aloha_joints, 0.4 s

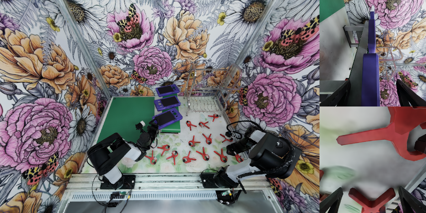R joints -44 93 48 -44 0 -63, 177 -479 15, -1 0 -100, 31 -95 0, 93. L joints -44 98 21 77 -21 -90, 331 68 164, 92 -39 0, 0 0 100, 76. Camera -65 58 796, 65 -1 -76, -1 -100 0
[-0.771, 1.713, 0.367, 1.352, -0.365, -1.574, 0.82, -0.771, 1.629, 0.835, -0.771, 0.008, -1.098, 1.00]

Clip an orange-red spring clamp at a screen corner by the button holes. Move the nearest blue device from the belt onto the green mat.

[-0.759, 1.741, 0.382, 1.366, -0.353, -1.577, 0.00, -0.773, 1.636, 0.835, -0.765, 0.006, -1.088, 0.16]
